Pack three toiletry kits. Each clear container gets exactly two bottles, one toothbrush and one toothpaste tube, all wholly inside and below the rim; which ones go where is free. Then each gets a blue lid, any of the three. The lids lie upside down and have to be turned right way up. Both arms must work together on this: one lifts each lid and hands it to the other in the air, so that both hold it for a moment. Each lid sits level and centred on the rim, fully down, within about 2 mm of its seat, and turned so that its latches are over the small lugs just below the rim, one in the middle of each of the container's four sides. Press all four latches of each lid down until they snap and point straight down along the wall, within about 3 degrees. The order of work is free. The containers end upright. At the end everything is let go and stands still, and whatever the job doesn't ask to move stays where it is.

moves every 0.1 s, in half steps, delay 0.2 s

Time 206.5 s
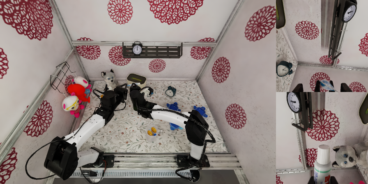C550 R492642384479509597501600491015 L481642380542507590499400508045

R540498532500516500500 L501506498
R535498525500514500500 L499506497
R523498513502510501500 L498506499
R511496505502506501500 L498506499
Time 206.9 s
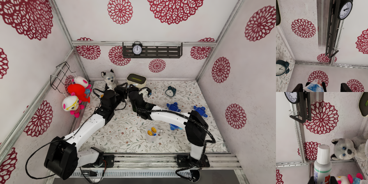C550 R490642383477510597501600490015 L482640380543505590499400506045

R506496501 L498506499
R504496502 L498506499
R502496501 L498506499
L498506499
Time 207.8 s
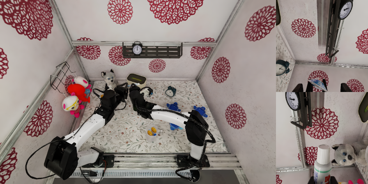C550 R493642385481509598501600491015 L482641380543505590499400506045

L498504499498500499495
L498502499500500500492
L498500499500500500492
L498500499500500500492
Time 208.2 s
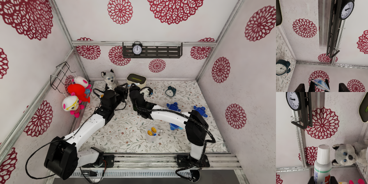C550 R493642385481509598501600491015 L482641380543506590499400507041

L498500499500500500492
L498500499500500500492
L501500498500500500492
L501500498500500500492
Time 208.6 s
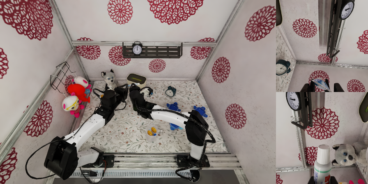C550 R493642385481509598501600491015 L482641380543506590499400507027

L501500498500500500492
L498500499500500500492
L499504502500500500493
L499504502500500500494
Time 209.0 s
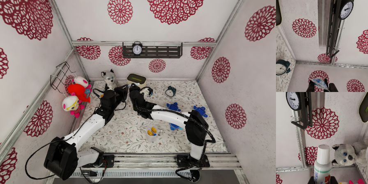C550 R493642385481509598501600491015 L482641380543506590499400507017

L502504501500500500495
L499502502500500500495
L499502502500500500495
L499502502500500500495
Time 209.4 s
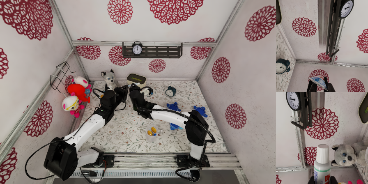C550 R494642385481509598502600491015 L483641380544506589499400507011

R497500496 L499502502500498500495
R497500496499500502506 L499498502500498500495
L498500504500498500495
L496500503
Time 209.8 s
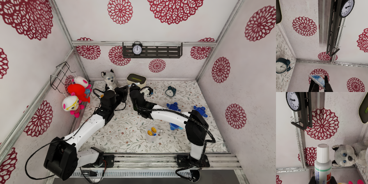C550 R494642385481509598501600491013 L483641379545506589499400507006

L496500503
hold
hold
L498500504500498500506
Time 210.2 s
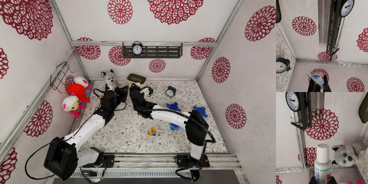C550 R494642385482510598501600490013 L483641379545506589499400507003

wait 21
R498498499502500501525
R498498499502500501525
R500500500500500500515 L502500496
R504508502 L515492487501510498500
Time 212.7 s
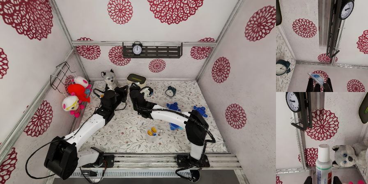C550 R494642385482509598500600491029 L482642381542506591499400507003

R505512494498502495500 L518496486500512500500
R509512486497502492500 L518498486501512503500
R519516474496500480500 L512508497498510519500
R529522463494498471500 L509518504495510533500
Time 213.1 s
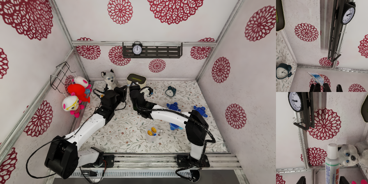C550 R494641385482508598499600492037 L481643381540507591500400508003

R564534466487494443500 L503530526491512562500
R592542474484490422500 L499544544486514586500
R630552486478484401500 L491554557479524611500
R659562495473480388500 L484562559474532627500
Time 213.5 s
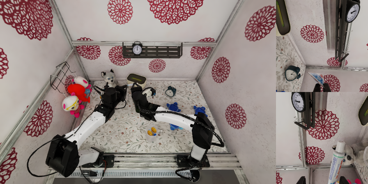C550 R499639379481511598509599491037 L481643384539516591517402510003

R675574489468476381500 L472564551469542631500
R673584475461470380500 L464572538464550629500
R666596452454462381500 L458576524460556623500
R663604435448456385500 L452574513456562616500
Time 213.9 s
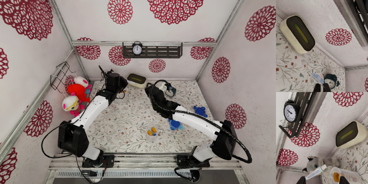C550 R525638379485525596550585485037 L478644398531543585567427512003

R656612412440448388500 L450568503457562601500
R650616396433442393500 L451560497458560589500
R637616379428434404500 L459556494465550570506
R628616364424430413500 L468554494470542554500
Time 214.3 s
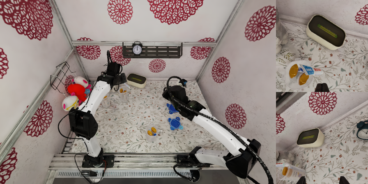C550 R553642371491547588586549483037 L472648407520568571596472500000

R500500500500500500500 L500500500500500500500
R500500500500500500500 L500500500500500500500
R481492517507504508500 L503494499
R523510507496506498500 L503488499
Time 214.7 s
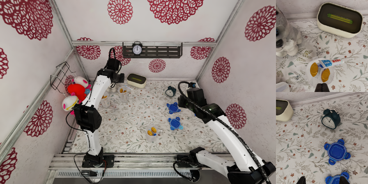C550 R568647360494564577598520491037 L467652409514577562599492488000

R513510501 L505490498
R506512501 L504492495
R506514501 L504494495
R506514501 L506494496
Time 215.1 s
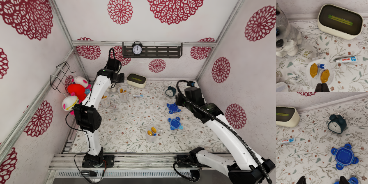C550 R567646362494561579597522490037 L467652409513576563599491490000

R504514500495500497500 L506494496
R500514500495498497500 L506494496
R498514499495498497500 L504494495
R498512499 L504494497
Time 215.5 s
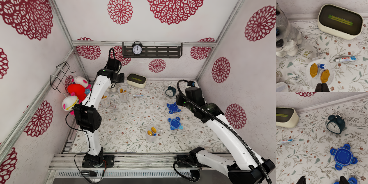C550 R568646362495561579597522489037 L467652409513576563599491490000

R500512500 L504494497
R500508500 L502494496
R500504500 L502496496
L499496497
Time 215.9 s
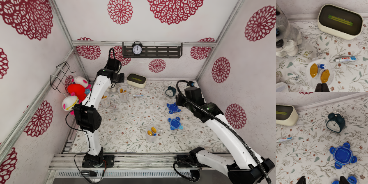C550 R568647362495563578597521489037 L467651409513576563599491489000

L499498497
L499498497
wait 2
L500504500
L500506500
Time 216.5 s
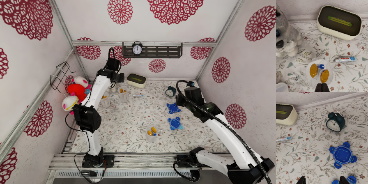C550 R568647362495563578597521489037 L467650409514576564599491489000

L500506500
R482502509498488499510 L500506500
R466500520497478496510 L500506500
R438500544494458493506 L500504500
R414490566498444490500 L500504500
R389488591502430492500 L500504500
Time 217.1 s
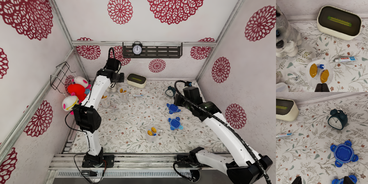C550 R566650363492566574598519494047 L467650409514576564599491489000

R374492604505420494500 L500504500
R368506612509414495500 L500504500
R369514613512412499500 L500504500
R374526609515412501500 L500504500
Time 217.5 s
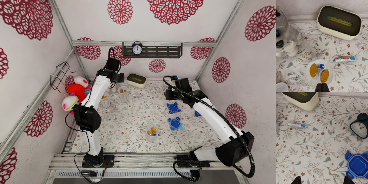C550 R551654377474572564596514524047 L467650409514576564599491489000

R376534605518412504500
R382548597522412510500
R387558590524412514500
R396574579529412518500
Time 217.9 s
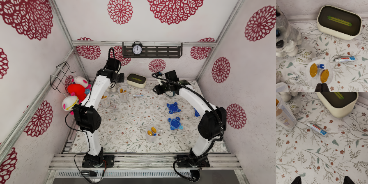C550 R533664396452573549579512560047 L467650409514576564599491489000

R402582573532414522500
R413594559532418526500
R423600550533422529500
R444596534528434529500
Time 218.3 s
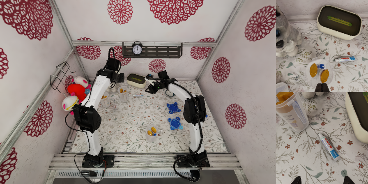C550 R521680408434568533553511584047 L467650409514576564599491489000

R458586524525446527500
R473558511517464521500
R481534511512478517500
R487504505507486512500
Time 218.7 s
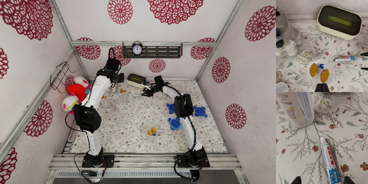C550 R512704416420558514522506597047 L467651409514576564599491489000

R489488504508490511500
R492486503505492509500
R496490500503494508500
R496492500501496507500
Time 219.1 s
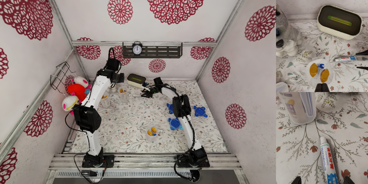C550 R511707417417555512516503599047 L467651409514576564599491489000

R496496498499496506500
R498498499499496506500
hold
hold
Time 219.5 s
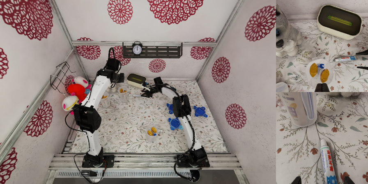C550 R510706417416553511514502599047 L467651409514576564599491489000

hold
hold
hold
hold
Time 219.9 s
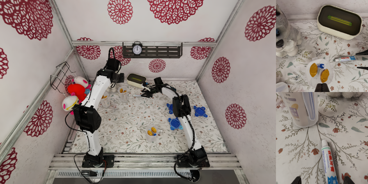C550 R510706417415551510513503599047 L467651409514576564599491489000

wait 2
R492502503
R487506505
R476514509501502498500
R466524511500504500500
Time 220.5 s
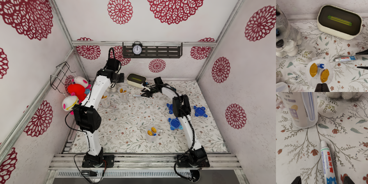C550 R510706418414551510513502599047 L467651409514576564599491489000

R463532513
R455538512501504498500
R461538508
R469536505501504498500
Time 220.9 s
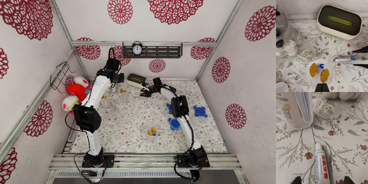C550 R507709420414549511513501599047 L467651409514576564599491489000

R480532504
R487528505
R489522504499504497500
R489520499
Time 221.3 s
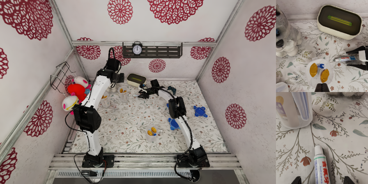C550 R503714421413549511513500599047 L467651409514576564599491489000

R490518498496502494500
R492510498498502495500
R490506498
R492508494495504496500
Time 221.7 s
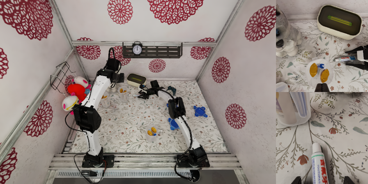C550 R503716421413549511513500599047 L467651409514576564599491489000

R492510494495504496500
R494508493495502496500
R498508495
R502506496
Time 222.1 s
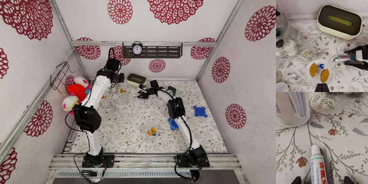C550 R502716421414549512513499599047 L467651409514576564599491489000

R504504500
R503502499
hold
R503500499500500500495
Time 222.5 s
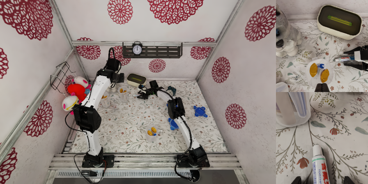C550 R502717421414550512514500599047 L467651409514576564599491489000

R502500501500500500495
R502500501500500500492
R502500501500500500492
R502500501502500501492
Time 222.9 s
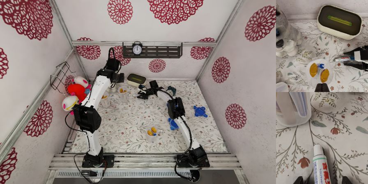C550 R502717421414550511514501599042 L467651409514576564599491489000

R502500501502500501492
R502500501503500499492
R502500501501502498492
R501500503501502498492
